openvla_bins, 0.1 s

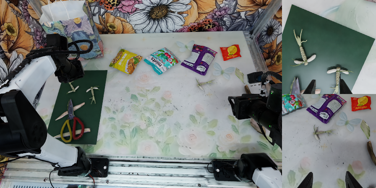R 349 15 576, -5 -35 93, 99 -13 0, 46. L -290 -80 724, -4 14 99, 94 -33 8, 34. Camera 702, -6 -45 -89

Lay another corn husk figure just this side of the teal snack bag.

128 128 128 128 128 128 125 117 129 130 128 124 122 93
